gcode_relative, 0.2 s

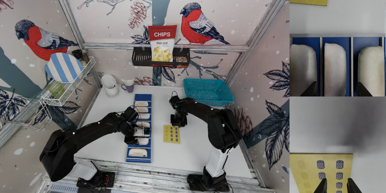R 315 -179 48, -1 0 -100, -10 -99 0, 27. L 197 81 94, -3 -41 -91, -100 2 2, 53. Camera -102 9 802, 68 4 -73, 3 -100 -3

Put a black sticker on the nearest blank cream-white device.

T1 G91 G1 X0.5 Y-2.4 Z-7.8 A0.0 B0.0 C0.0 S25.8
T2 G91 G1 X0.3 Y-2.4 Z-7.0 A0.2 B0.4 C-0.5 S52.4
